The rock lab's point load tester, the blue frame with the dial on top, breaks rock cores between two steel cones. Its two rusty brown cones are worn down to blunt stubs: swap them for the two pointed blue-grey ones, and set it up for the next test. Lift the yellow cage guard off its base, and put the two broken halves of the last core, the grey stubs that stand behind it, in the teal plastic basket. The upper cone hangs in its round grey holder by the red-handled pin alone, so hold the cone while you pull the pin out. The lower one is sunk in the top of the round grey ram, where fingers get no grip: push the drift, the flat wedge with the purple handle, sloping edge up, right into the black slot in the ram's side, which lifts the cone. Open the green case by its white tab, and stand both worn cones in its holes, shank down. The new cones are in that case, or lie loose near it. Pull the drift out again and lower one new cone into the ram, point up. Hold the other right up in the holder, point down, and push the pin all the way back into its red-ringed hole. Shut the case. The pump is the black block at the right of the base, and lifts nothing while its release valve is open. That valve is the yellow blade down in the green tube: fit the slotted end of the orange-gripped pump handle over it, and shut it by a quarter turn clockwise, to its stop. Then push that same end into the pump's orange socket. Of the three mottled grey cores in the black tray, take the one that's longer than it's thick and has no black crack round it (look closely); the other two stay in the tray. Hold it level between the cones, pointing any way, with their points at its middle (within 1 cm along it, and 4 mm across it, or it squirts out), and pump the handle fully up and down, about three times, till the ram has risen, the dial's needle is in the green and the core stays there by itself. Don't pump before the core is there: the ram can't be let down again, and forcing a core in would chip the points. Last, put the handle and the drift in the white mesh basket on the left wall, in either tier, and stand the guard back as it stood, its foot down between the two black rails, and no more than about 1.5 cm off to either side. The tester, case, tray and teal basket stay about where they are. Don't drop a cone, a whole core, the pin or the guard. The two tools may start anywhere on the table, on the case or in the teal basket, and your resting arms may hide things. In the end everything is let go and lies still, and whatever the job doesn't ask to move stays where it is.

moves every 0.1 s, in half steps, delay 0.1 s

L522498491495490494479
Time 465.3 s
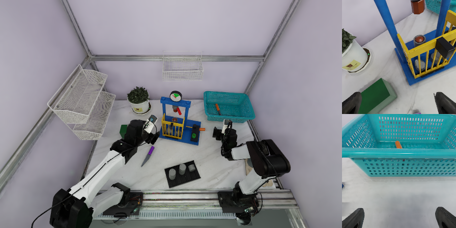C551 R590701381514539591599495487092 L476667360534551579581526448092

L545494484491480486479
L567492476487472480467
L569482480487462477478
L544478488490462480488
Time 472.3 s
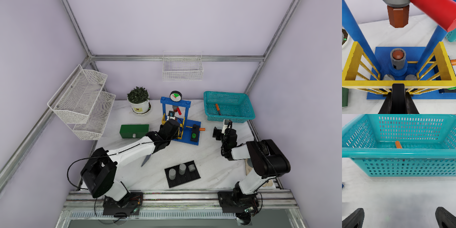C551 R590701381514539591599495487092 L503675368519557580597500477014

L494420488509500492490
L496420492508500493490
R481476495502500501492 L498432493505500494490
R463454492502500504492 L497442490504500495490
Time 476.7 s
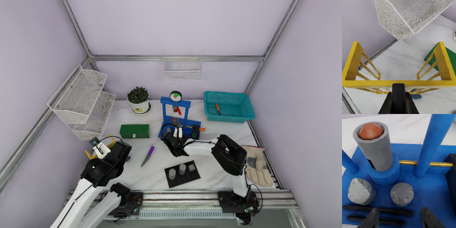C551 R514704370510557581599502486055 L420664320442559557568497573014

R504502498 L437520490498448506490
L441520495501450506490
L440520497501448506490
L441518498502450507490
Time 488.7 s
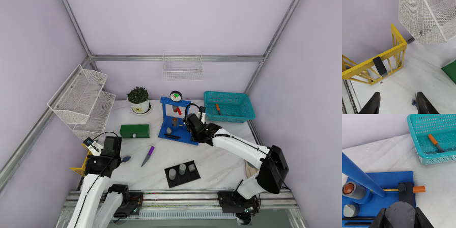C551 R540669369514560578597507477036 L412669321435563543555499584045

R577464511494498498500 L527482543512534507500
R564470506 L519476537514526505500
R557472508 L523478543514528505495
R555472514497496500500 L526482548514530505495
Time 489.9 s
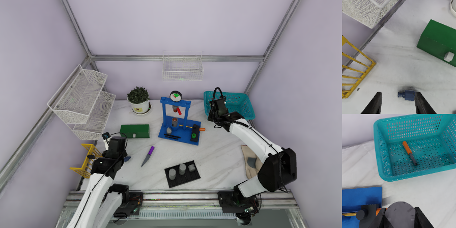C551 R572668383521569569596500471036 L425680332459569559585504553039

R550488556502494504500 L538502575519534502500
R539482545505496504500 L530490563520526503500
R533488546503494502500 L530488569522528501500
R533492548503494502500 L533488576524530501500
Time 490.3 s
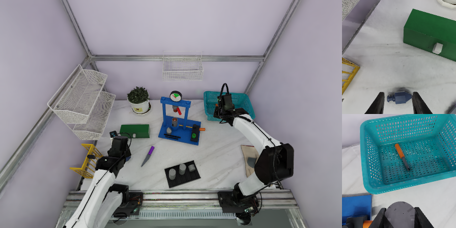C551 R581669390522571567595499470036 L430686337470572563592504540034

R547496561503496502500 L538500582522534501500
R538494546 L528492569520526503500
R535496547505496504500 L527486573524528501500
R533498553505496504500 L526486581527530501500
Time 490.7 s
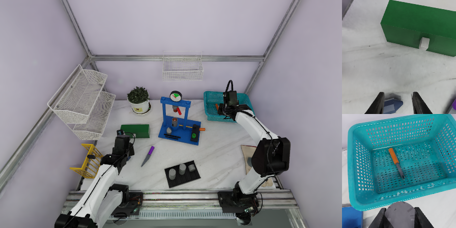C551 R590672397522573565595499469036 L435694343481574564596502526034

R543502566505496504500 L529496590527534501500
R534500551 L524486577526526502500
R532504550 L520482579528524503500
R530504553506496502500 L517476583530522503500
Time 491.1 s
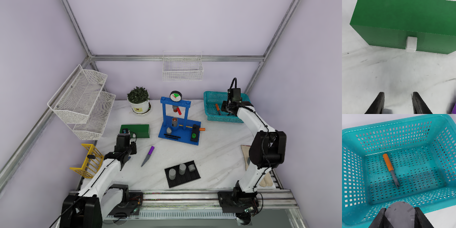C551 R597675404522574564595499468036 L439701349491576565599500513034

R539508568506498502500 L512486593528522503500
R531506552 L508482574526516505500
R532512550 L505462562529510505500
R527514553503498502500 L503446552532506504500
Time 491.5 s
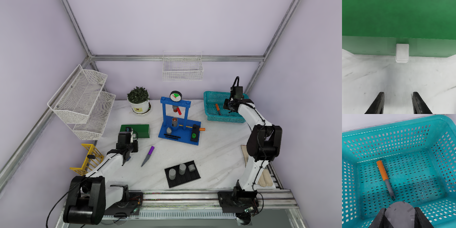C551 R604679412522575563595499467036 L441706355498576565600499505034

R535518570 L499450544529504505500
R527514551 L496456538524502505500
R526524545502498501500 L493458535524500505500
R522526550502498501500 L494462531521500506500
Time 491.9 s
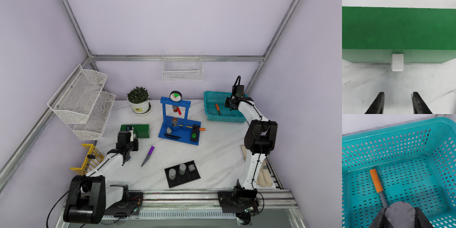C551 R609684420522575562594499467036 L442704358500573569600498502034

R526528565503500502500 L495466526518498503500
R520526543 L495474519513498503500
R521536539 L496480512509498502500
R520540540498500503500 L497488508
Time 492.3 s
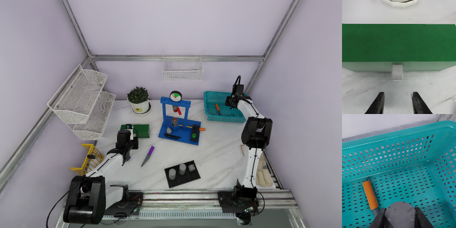C551 R614690429523575562594500466036 L441701360499568574600499501034

R520542556 L498494503
R514538538
R506546515
R499542504
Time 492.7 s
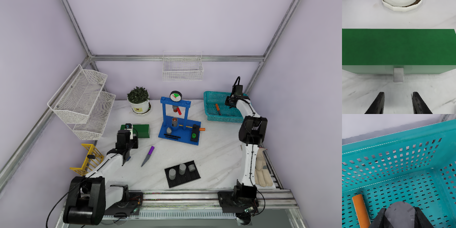C551 R618698436523576561594500465036 L441700361499567575600500502034

R497534508
R497542508
R498546503
R496544502
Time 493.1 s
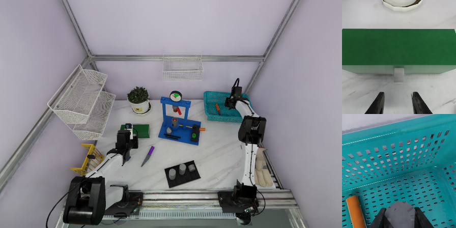C551 R618702436523576561594500465036 L441700361498566575600500502034

R496536502
R496522505
R496520505
R496522505
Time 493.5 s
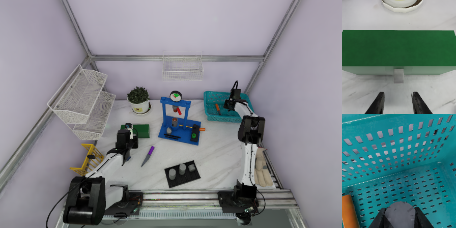C551 R618706436523576561594500465036 L441699361498566575600500502034

R496528502
R497534500
R496528499
R496520499
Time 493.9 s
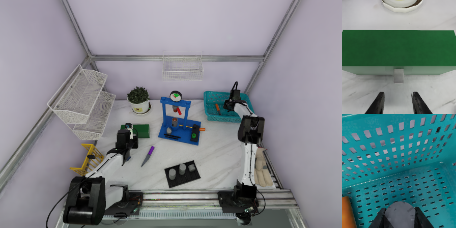C551 R618708437523576561594500465036 L441699361498566575600500502034

R497514500
R497510500
R497510500
R496512499
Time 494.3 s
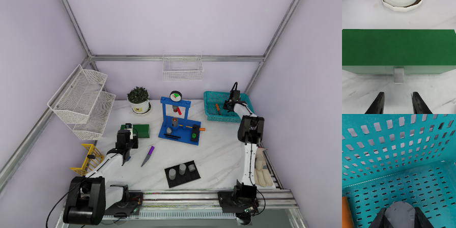C551 R618709437523576561594500465036 L441699361498567575600500502034

R496510499
R497506500
hold
hold
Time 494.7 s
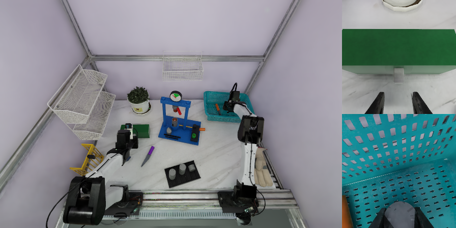C551 R617710436522576561594501466036 L441699361498567575600500502034

hold
hold
hold
R500500500497500500515 L500508513
R500500500497500500515 L499518524
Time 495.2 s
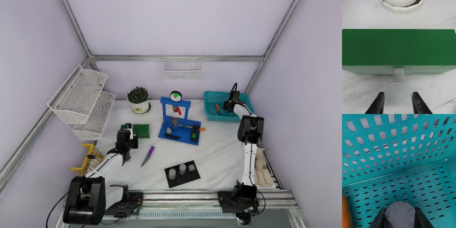C551 R617710437522576561594501466038 L441699361498567575600500502034

R502468501503500500510 L498522529
R499438502506500499500 L500520530
R499408502510500497500 L502510530
R500404503511500499500 L502502527507502500500
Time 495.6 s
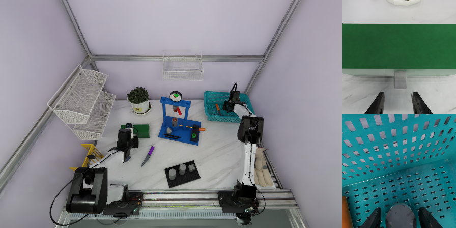C551 R617710437522576561594501466050 L441704363498569572600500503034

R500388500511500499500 L501506528507502500500
R500372497510500497500 L501512531506502499500
R499362479510500497500 L501510526
R499358459508500499500 L501504518
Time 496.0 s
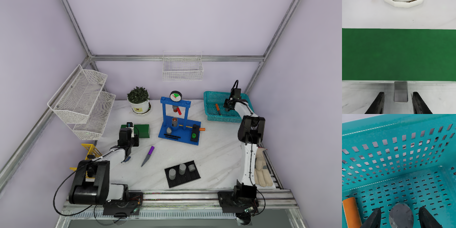C551 R617703437522575563594501466050 L440706367498569573600500503034

R499378452507502498500 L503496512507502500500
R495398438 L504496511
R489422426503500500500 L504498508
R486434413 L504502505
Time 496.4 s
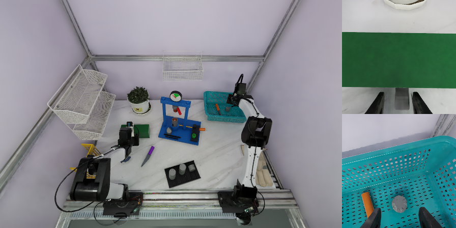C551 R617687432522572565594502466050 L440705368497567574600500504034

R480422417507500498500 L503504502
R477408422512500497500 L504504501
R473406424512500497500 L504504498
R482424448512500497500 L502504497
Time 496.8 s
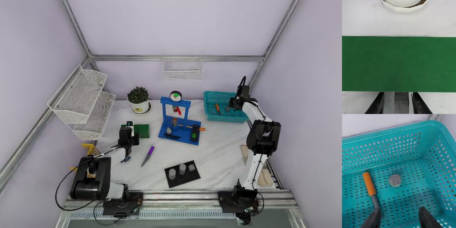C551 R615682418522574564594501466050 L440705369497566575600500503034

R473434449512500497500 L504506495
R465446440510500497500 L502506494
R456446423507500498500 L502506494
R467442444510502497500 L499506494
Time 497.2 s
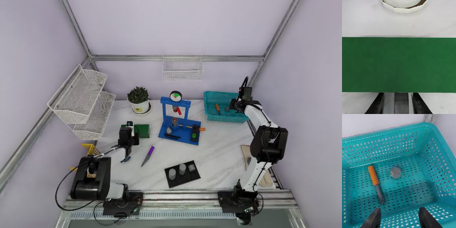C551 R611676409522572566595501467050 L440705369498566575600500503034

R464438445511504499500 L501506496
R463450436508504499500 L501506496
R452460421506504499500 L500504497
R463462439507504500500
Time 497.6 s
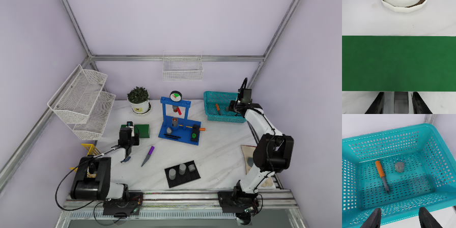C551 R605670401522570568595501469050 L440705369498566575600500503034

R463460439507504500500
R460468434504506501500
R447474421504506501500
R438472417504504501500
